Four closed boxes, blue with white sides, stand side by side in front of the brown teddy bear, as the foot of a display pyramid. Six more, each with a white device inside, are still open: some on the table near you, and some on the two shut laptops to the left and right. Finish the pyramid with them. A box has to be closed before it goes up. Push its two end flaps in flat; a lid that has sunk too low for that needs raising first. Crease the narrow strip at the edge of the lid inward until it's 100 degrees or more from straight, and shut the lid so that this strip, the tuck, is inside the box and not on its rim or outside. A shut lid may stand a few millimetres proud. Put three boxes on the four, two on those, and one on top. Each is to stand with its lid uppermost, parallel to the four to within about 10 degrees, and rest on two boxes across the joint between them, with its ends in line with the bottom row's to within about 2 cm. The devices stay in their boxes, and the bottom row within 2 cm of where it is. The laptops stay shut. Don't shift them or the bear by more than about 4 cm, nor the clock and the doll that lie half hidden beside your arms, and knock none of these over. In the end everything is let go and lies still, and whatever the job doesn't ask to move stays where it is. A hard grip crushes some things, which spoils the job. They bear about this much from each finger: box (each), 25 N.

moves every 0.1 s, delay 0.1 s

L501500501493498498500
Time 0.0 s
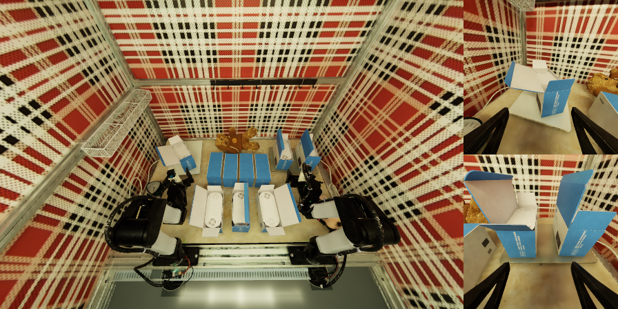C551 R594674362509521597600497491094 L426665356470504595595492531093

L502500502487497495500
L502497504482495493500
L502501505478494492500
L505504506471494491489
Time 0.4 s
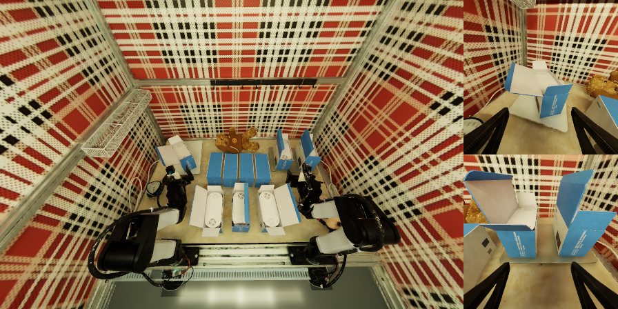C551 R594674362509521597600497491094 L427659358468512594594489533093

L508502506467493491489
L510494505467493492473
L510491502468491493479
L508498497467490495467
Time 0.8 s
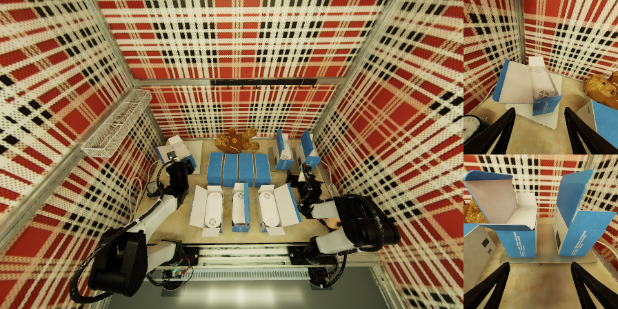C551 R594674362509521597600497491094 L432650365467535588591488539063

L507504494465489497478
L507508494467489499466
L507505495470489500477
L506506496475490502476
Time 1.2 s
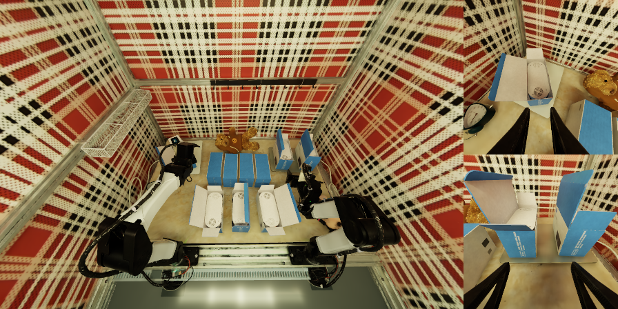C551 R594674362509521597600497491094 L437647369464558573588495548019

L504507497479491503488
L502507495483492503495
L499505493488493503500
L498505493490494504496
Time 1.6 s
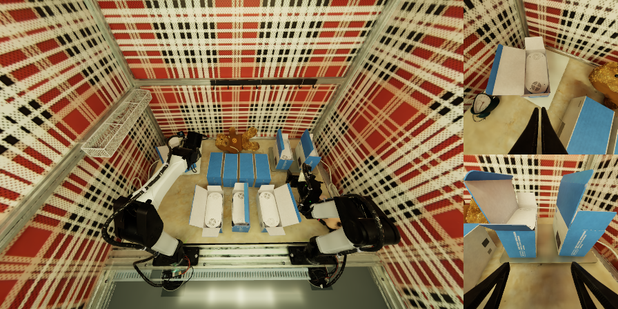C551 R594674362509521597600497491094 L440648372460569560585503552004

L497504494492494504500
L498505498493495504500
L499505499494495504500
L499504500494496504500
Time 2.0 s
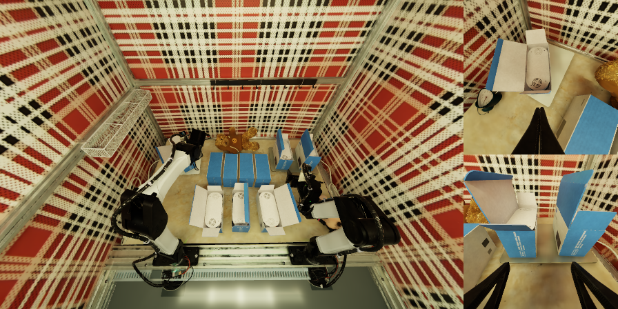C551 R594674362509521597600497491094 L441651372457572554583508555000

L499503501494496504500
L498500499496496504500
L497499497497497504500
L496498495498497504500
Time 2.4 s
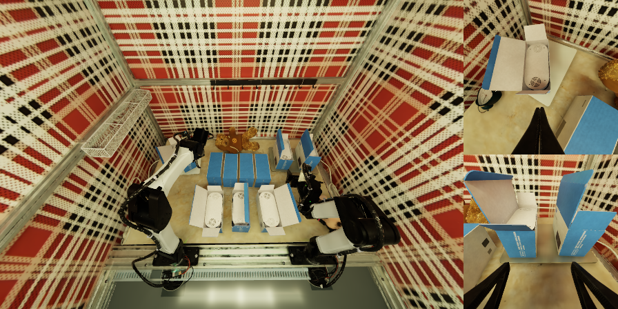C551 R594674362509521597600497491094 L442652373456574551582511556000

L496496496498498503500
L496496497499498503500
L496496497499498503500
L496497498499498503500
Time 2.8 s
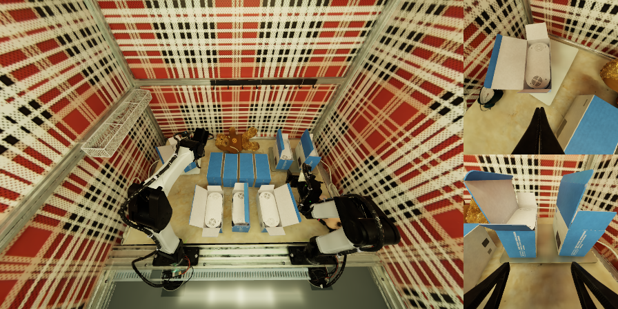C551 R594674362509521597600497491094 L441652373455574550582512557000

L498499498
hold
hold
hold
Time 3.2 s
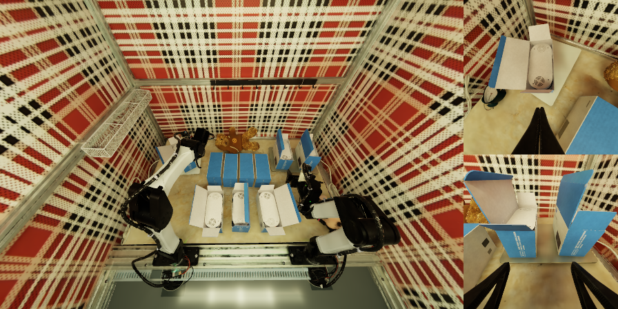C551 R594674362509521597600497491094 L441651372452573549581514558000

hold
hold
R498499496493499502500 L498505503501502498500
R496498492486499503500 L497510505502503496500
R494495490481498505495 L497525507502503496500
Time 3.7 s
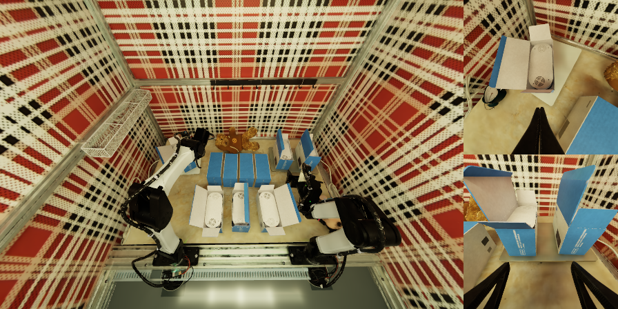C551 R594674361509526596600497492094 L441652373453573549581514557000

R492498489478498506495 L498537508502503497500
R492513489478498505500 L499529508503502497500
R491511488475498506480 L500529510504502497500
R490498489474497507480 L500532511504502497500
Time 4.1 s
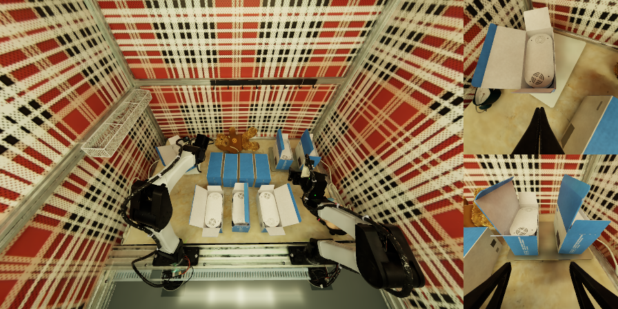C551 R593670360507540592600500493080 L440662373454573550581513557000

R489479493477497507467 L494525517502502497500
R489473494478498508477 L488514523
R489481495479498508465 L484504530502501497500
R489486497480498508477 L483500533503502498500
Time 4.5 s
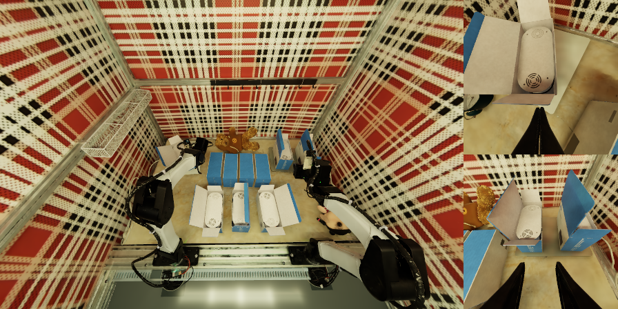C551 R591656362503552585600505494037 L436669377453574548581514557000

R489489502481498507471 L488507530503503498500
R490490506482499507482 L491516525502503498500
R489497509481499508484 L495522517502503498500
R488502511480499508494 L498528511501503497500
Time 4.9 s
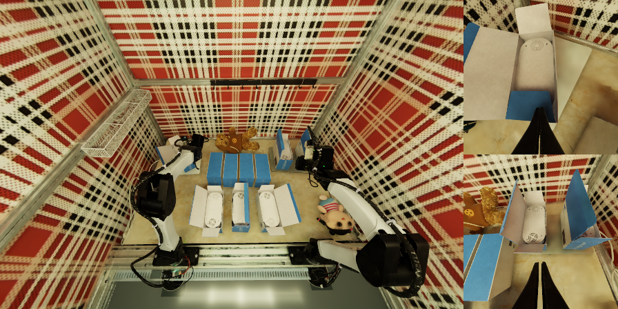C551 R589649367499563577599510494000 L433670385453572551581511558000

R490508504484499507500 L499524504499503497500
R492509497489500505500 L500521500496503497500
R494508490493500503500 L500506496494503497500
R495503493496500502500 L500491495494503498500
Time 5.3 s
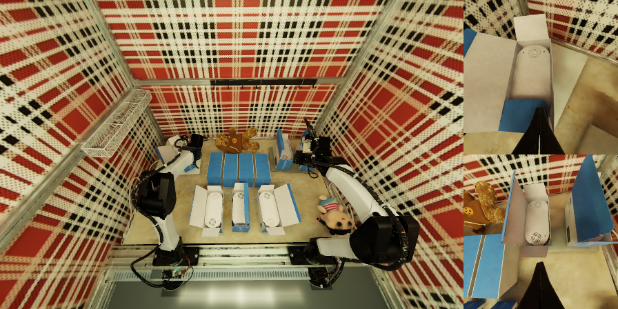C551 R587651369496572569599513492000 L432670387453570554581509558000

R495501496 L500478494494503498500
R496499498 L500474496496502498500
R497498499 L496480500498500502514
R498497500 L492490502499498506509
